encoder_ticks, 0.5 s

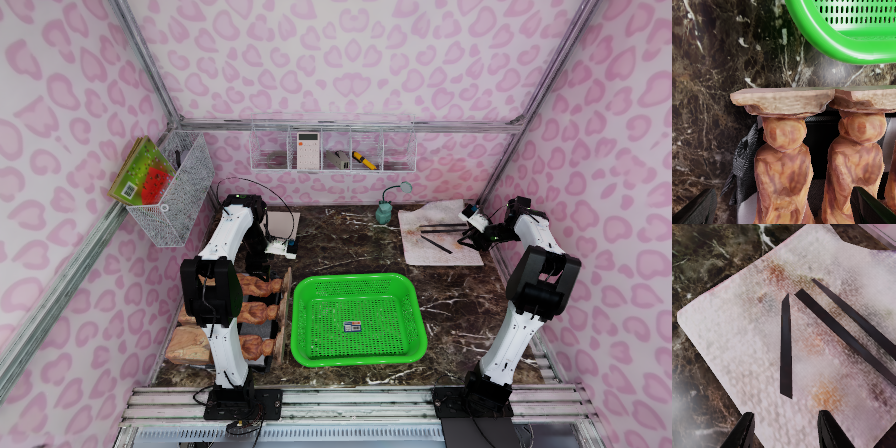R joints -23 122 103 -56 -39 -67, 468 -388 114, 42 50 -76, 76 -65 -1, 39. L joints -2 114 105 -90 9 88, 343 263 138, -17 -16 -97, -99 0 17, 85. Camera -119 52 889, 65 0 -76, -1 -100 -1
1782,3440,3221,1406,1603,1283,39,2029,3350,3248,1025,2154,3053,85

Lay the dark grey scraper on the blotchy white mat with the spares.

1780,3435,3222,1403,1594,1271,40,2029,3350,3248,1025,2154,3053,85
